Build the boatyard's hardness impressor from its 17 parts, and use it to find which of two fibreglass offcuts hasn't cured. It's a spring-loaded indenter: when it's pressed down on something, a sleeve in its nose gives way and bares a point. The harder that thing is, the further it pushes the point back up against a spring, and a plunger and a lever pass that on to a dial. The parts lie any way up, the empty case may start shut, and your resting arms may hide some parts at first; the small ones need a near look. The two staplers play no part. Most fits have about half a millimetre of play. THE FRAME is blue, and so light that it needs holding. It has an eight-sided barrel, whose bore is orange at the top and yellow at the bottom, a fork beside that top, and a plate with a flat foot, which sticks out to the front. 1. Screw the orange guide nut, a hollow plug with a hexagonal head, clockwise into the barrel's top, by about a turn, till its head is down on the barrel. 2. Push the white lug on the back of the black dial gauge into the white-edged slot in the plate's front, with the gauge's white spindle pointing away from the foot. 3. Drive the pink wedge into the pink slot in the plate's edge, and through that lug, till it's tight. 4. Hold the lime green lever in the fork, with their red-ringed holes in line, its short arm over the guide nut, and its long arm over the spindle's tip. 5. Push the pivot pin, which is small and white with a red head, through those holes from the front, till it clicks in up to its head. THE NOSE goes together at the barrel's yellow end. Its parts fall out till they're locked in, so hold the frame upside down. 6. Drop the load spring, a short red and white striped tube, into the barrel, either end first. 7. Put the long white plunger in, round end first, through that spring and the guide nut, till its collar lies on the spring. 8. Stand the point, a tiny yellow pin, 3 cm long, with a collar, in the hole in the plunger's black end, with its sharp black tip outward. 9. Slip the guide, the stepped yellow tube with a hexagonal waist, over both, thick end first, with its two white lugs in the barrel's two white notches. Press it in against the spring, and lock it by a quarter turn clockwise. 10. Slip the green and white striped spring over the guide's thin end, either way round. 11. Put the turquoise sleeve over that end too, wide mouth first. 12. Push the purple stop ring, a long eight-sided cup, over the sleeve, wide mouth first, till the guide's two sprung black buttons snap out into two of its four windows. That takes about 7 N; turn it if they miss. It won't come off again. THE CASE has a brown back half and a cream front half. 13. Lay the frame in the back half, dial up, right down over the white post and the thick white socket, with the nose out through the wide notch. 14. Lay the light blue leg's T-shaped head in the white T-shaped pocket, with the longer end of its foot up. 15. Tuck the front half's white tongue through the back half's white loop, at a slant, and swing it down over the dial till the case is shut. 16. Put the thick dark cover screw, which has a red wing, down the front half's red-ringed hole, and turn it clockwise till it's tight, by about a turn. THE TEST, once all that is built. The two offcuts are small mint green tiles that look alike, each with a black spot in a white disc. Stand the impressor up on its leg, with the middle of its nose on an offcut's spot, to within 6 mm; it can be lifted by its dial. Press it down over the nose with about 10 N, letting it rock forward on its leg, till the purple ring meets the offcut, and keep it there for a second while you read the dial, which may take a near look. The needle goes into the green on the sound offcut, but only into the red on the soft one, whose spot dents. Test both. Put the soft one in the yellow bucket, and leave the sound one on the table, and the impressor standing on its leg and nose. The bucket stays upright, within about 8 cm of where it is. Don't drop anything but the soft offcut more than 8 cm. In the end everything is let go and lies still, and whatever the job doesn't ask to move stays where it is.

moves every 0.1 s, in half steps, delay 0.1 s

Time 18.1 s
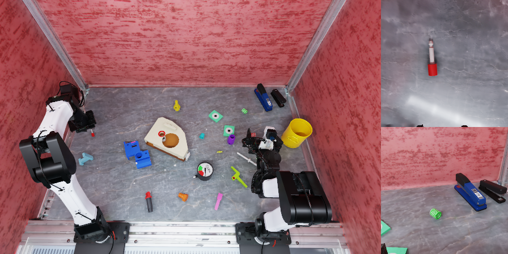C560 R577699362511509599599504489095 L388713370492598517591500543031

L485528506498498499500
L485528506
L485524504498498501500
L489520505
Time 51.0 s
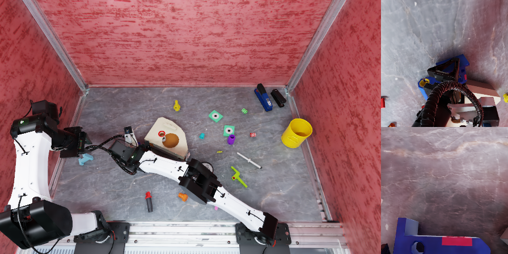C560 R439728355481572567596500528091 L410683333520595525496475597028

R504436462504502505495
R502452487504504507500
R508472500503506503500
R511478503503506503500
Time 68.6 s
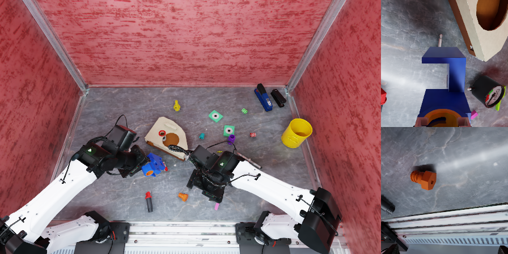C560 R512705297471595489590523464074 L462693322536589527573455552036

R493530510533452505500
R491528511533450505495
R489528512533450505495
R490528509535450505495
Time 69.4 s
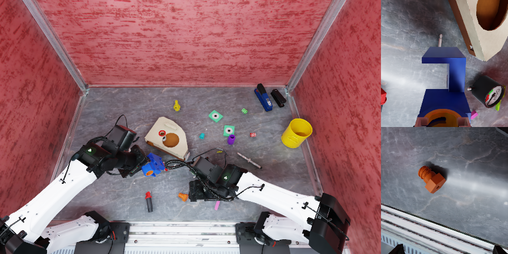C560 R511710297466594501593534515067 L462693322536589527573455552036

R487522512537452504495
R487522512538452504495
R488522510538452504500
R486518510538454504500
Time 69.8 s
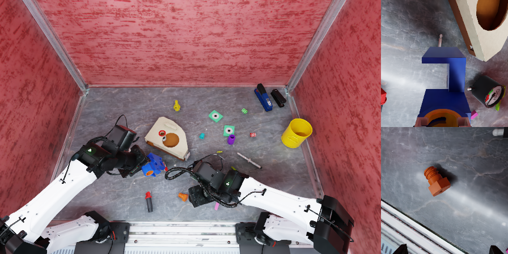C560 R510712296462592506586532541061 L462693322536589527573455552036

R484518511538454504500
R486516510540454503494
R486516510540454503494
R486516510540456503500
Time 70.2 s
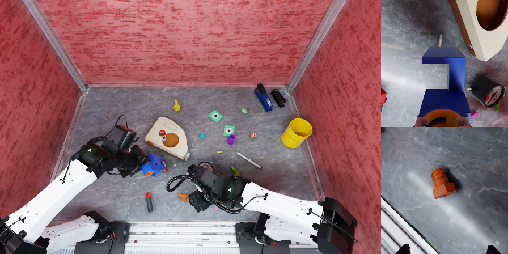C560 R509714296459590512573525563056 L462693322536589527573455552036

R484514511542456502500
R484514509542456502500
R486512508542456502500
R482516511534466503500
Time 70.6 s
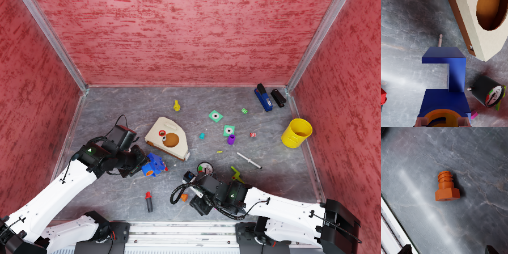C560 R508716296454587517557514581055 L462693322536589527573455552036

R481518514528476502500
R479520514521484502500
R479524514517488501500
R482528511513490501500
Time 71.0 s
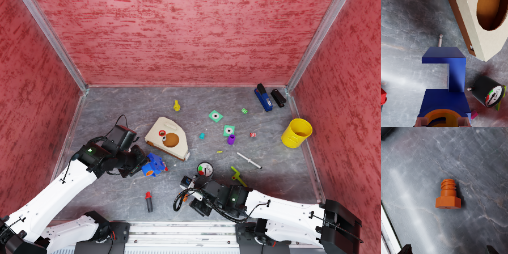C560 R506717296450584521546505588055 L462693322536589527573455552036

R484528511510492499500
R486526510510494499500
R488520508508496500500
R491518507506498498500
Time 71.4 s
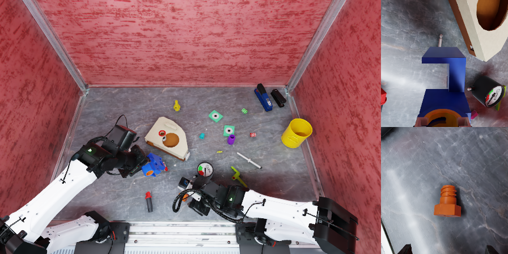C560 R505719297449583522543502590055 L462693322536589527573455552036

R495516505
R497516505
R497516505
R497516505
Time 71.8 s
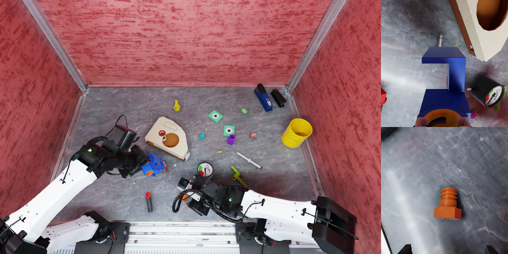C560 R504719297449583523543501590055 L462693322536589527573455552036

R499514502
R499510502
R498502501
hold
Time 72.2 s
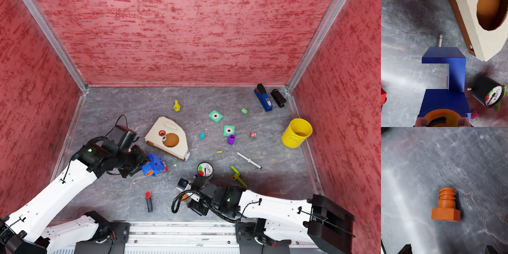C560 R504721298450583524543500590055 L462693322536589527573455552036

hold
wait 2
R492520500503504503500
R484534502504510507500
R482536503504512507500
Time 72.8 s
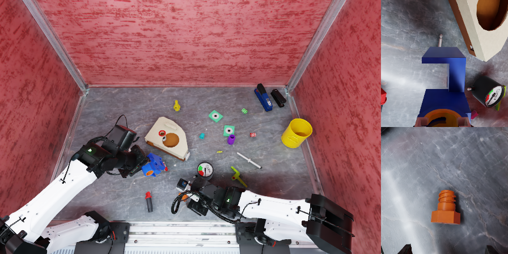C560 R503723298450583525542499591055 L462693322536589527573455552036

R476524511503512510500
R470508519504510513500
R470506519503508512500
R477510513503506510500
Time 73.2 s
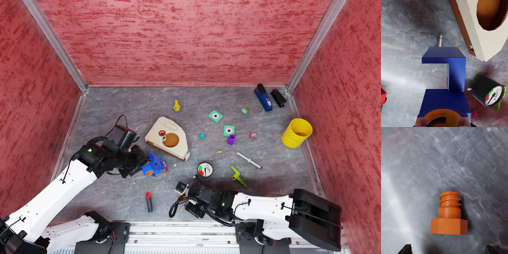C560 R501729298450582527545498589055 L462693322536589527573455552036

R482506511502506508500
R486506510502506506500
R486506510501504504500
R486508510
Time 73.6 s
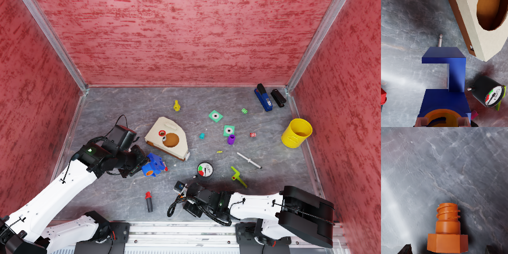C560 R499731299449581529546498589055 L462693322536589527573455552036

R488506510
R490500509499504504500
R490496509499504504500
R492494509
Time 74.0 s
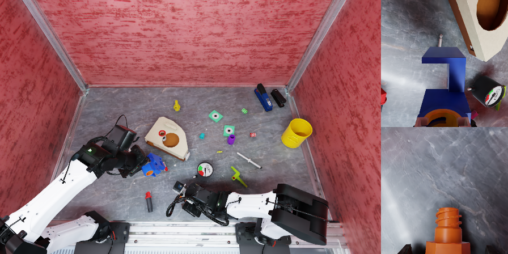C560 R499733300449581529546498589055 L462693322536589527573455552036

R493496506
R493494506
R493494506
R493494504
R493494504
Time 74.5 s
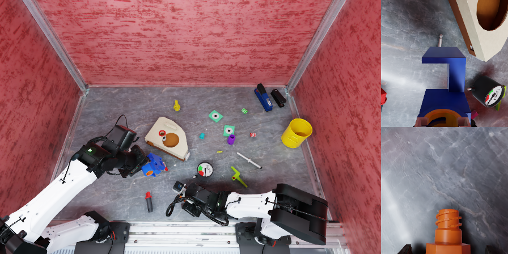C560 R498733300449581529547498588055 L462693322536589527573455552036

R493494504
R495494504
R499498502
hold
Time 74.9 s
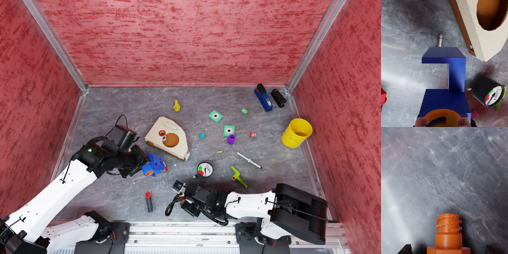C560 R498732300448580529547499588055 L462693322536589527573455552036

hold
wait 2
R499500498500500500460
R499500498500500500460
R499500498500500500465
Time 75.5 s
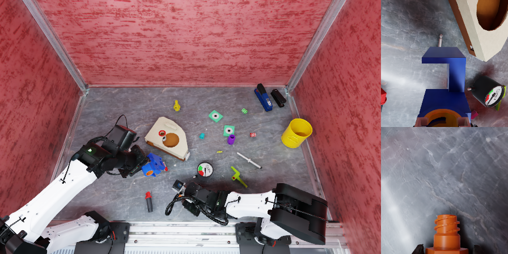C560 R498732300448580529548499588033 L462693322536589527573455552036

R499500498500500500470
R499500498500500500470
R500500500500498500470
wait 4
R500484500
R502468499
R491444484496502501490
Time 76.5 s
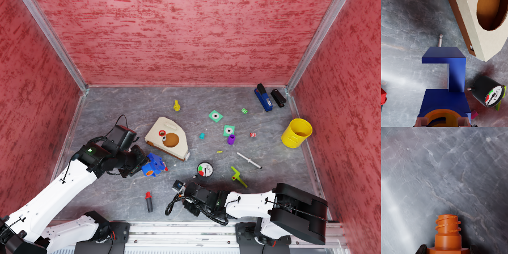C560 R498732300448580529548499588031 L462693322536589527573455552036

R482426468492504500490
R482430459487506499490
R490442445484508494490 L513500494492498494490
R503454439481512491490 L525502487485498485490
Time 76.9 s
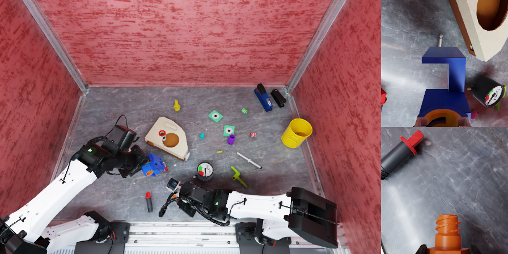C560 R492720297444579527547504588031 L462693322536589527573455552036

R505454432480514489490 L536504481480498481490
R510466454485514492490 L530500483482498482490
R515462456485516492490 L534500482482498482490
R522458454485518492490 L538500481480498481490
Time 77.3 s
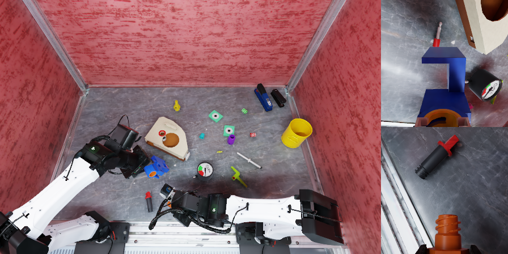C560 R489713287446582521549511586031 L465694320541589520569455557036

R518442439486516494490 L544500479477498477490
R516450456491514496490 L535498484480498481490
R524450462488516495490 L536496481480498481490
R535452461485520490490 L540496478477498479490
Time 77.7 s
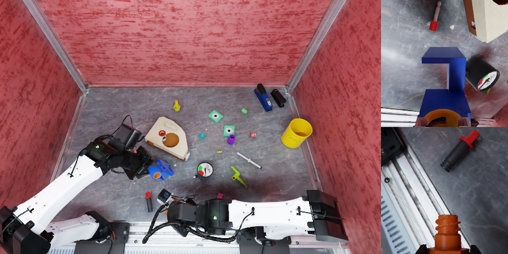C560 R488705278447583516553517583031 L469695318547587513564456563036

R535438448483520490490 L545496477473498479490
R528450461488516493490 L536496481478500481490
R536452473481522491490 L543496475473498479490
R542452480473530487490 L550494471468498476490
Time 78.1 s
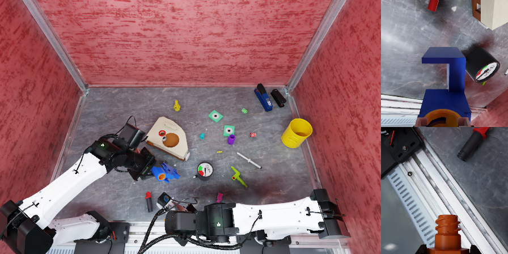C560 R489696271449585512558523578031 L474696316553585505560459569036

R537444485463534488490 L560496464459498472490
R532446489457534489490 L564498461452498472490
R534460495456534485490 L563494459451498473490
R534468496456534484490 L563492457451498473490
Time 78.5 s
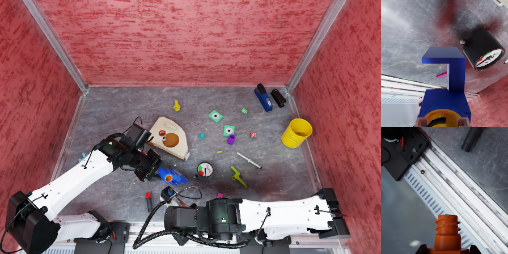C560 R491686269451587505568535564031 L481697313561579492555465576036

R533468491453532482490 L562490455449498473490
R530468489453532482490 L562490455447498474490
R532466489451532483490 L543490463457500481490
R532464489451532483490 L525492472469500486490
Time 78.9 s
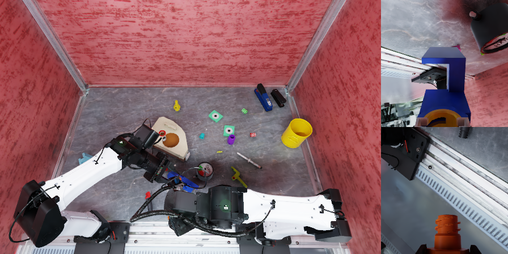C560 R492679270454588494579545543031 L490697309569569478550476583036

R534460486451532483490 L510492478481502491490
R534458486451532483490 L505492480486502494490
R535458484451530483490 L503496480488502495490
R535458486451530481490 L503496480488502495490
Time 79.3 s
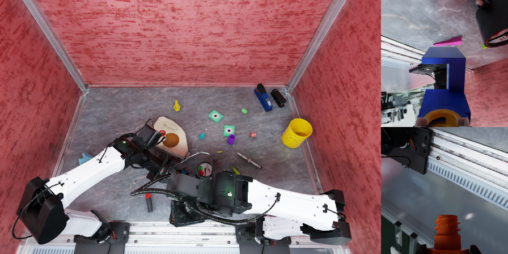C560 R494671270454587482585549518031 L492696308571566475548480585036

R534466509453528480490 L501498483491502496490
R530474533453528480490 L500500485493502498490
R530498556463520481490 L499502490
R529514558475508484490 L498502492
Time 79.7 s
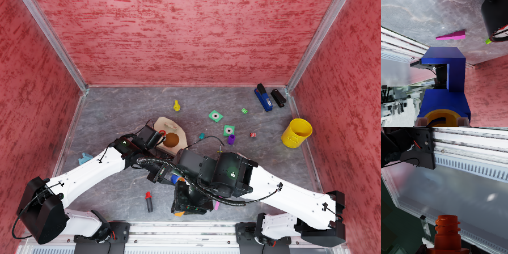C560 R496665277453584473588547493031 L493696306572563472549482586036

R529522556482498488490 L497502497
R523514529490492493490
R523514529493490496490
R523512529494490500490
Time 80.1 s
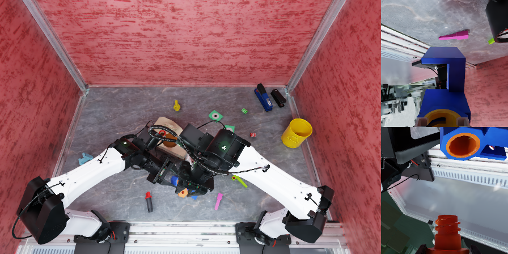C560 R498668289455584469589542484031 L493696305572563471549483586036

R523514537494492500490
R522516533493492498490
R513518515493490498490
R507518502494492500490
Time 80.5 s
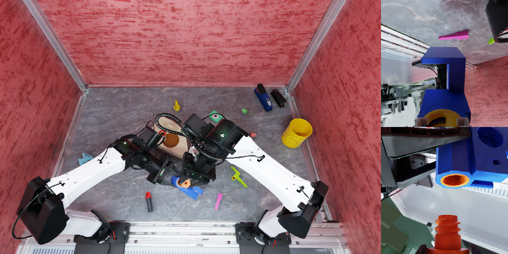C560 R499671297455584469589542484031 L493696305572563471549483586036

R505518496494494500490
R505518495493496498490
R505520496493496496490
R503522495493496496490
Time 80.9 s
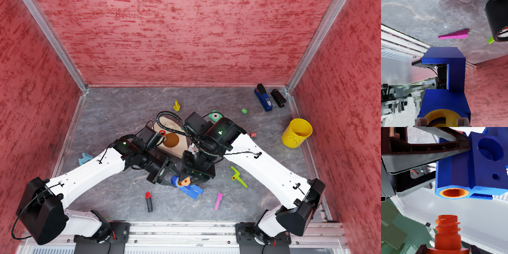C560 R499672298454583468589543486031 L493696305572563471549483586036

R503526495493496496490
R503528495493498496490
R505522495493498496490
R504516493493498496490
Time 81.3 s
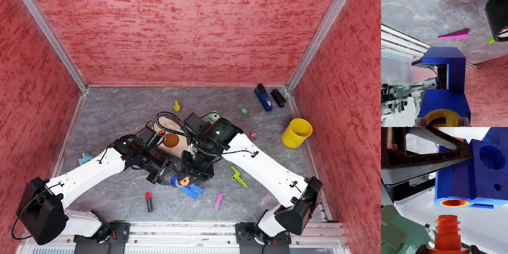C560 R498674299455583468589544487031 L493696305572563471549483586036

R506512492493498496490
R507512490493498496490
R509510489493498496490
R509510487492498494490
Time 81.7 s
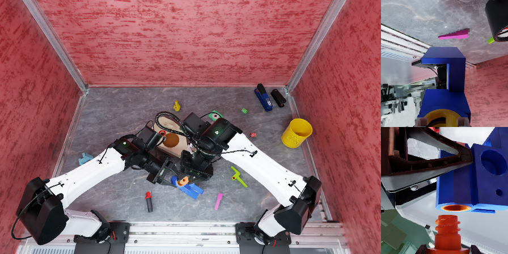C560 R498675300454583468589544487031 L493696305572563471549483586036

R509508489493498496490
R507506490495498495490
R508504491
R505502495
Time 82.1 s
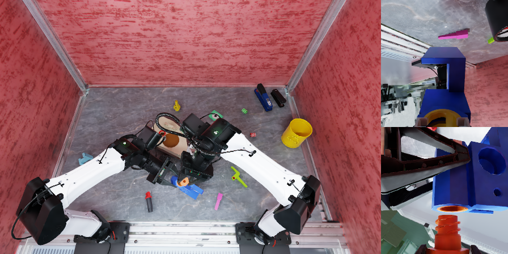C560 R498676299455583466589543487031 L493696305572563471549483586036

R503502497
hold
hold
hold
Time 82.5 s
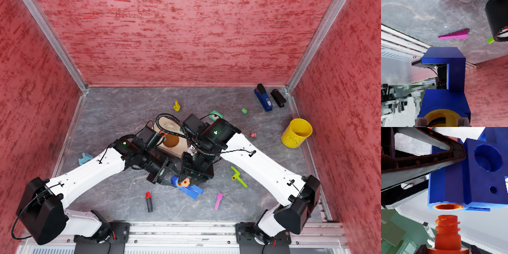C560 R499676299456583465590542487031 L493696305572563471549483586036

hold
R498504501
R498506501
R496510499499498502490
R494510500
R492506502
R493500504
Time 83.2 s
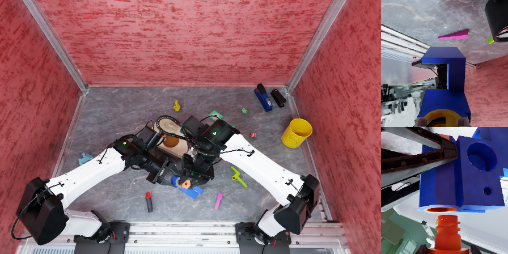C560 R499678298458583463590540486031 L493696305572563472549483586036

R493496504
R493496504
R493496504
R495498504
R497498503
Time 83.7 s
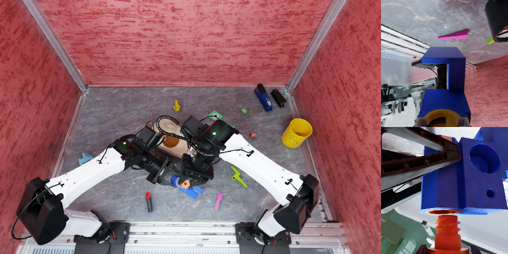C560 R499678298457582463590541487031 L493696305572563472549483586036

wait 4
R498498499
R495500497
R495498497
hold
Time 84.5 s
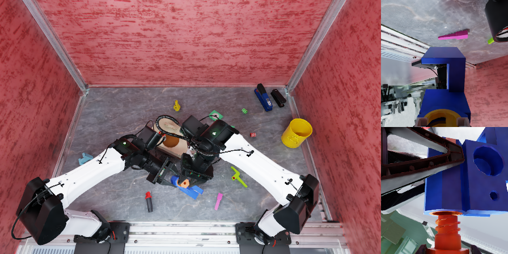C560 R498678298456582464590542487031 L493696305572563472549483586036

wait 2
R498500499
R496502501
R496504501
R496506501
R497508503495512505490
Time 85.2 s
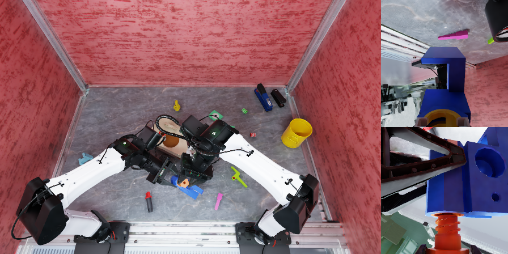C560 R498678299456582464590543487031 L493696305572563472549483586036

R497508505491526511490
R499508504486536516490
R498496507487540520490 L504494499
R498494509487542518490 L506492500
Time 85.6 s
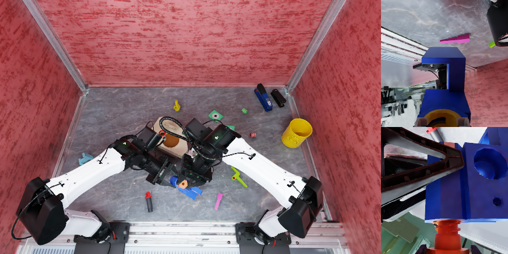C560 R497681298448578465585546476031 L492697305571565472549484586036

R497496511484544517490 L504492501
R498496509487534512490 L504492501
R500496508491522507490 L504492501
R500498508497512503490 L504492499
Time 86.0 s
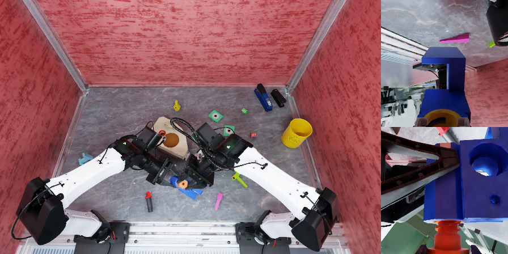C560 R497681299436571470575550458031 L492697305571564472549483586036

R502496506501508502490 L502494501
R504496505 L502496501
R504494505
R503494503
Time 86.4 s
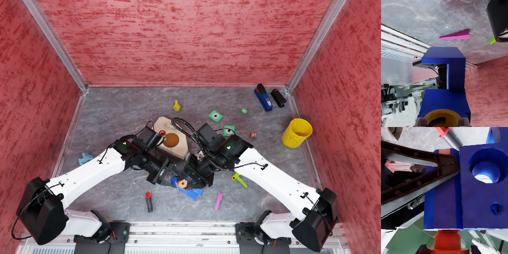C560 R496681299435570471574549454031 L492696305572563471549483585036

R503494503
R502498501
hold
hold
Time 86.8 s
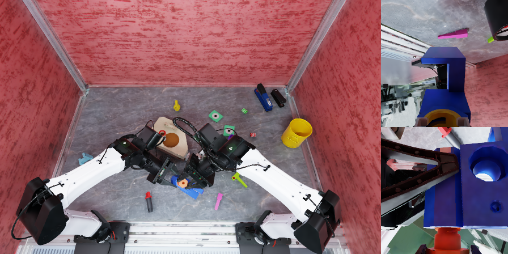C560 R497680299434570472573550454031 L493695305572563471549482585036

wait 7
R501502502498498501490
R499504502
R499506502497496503490
R497508503495496504490
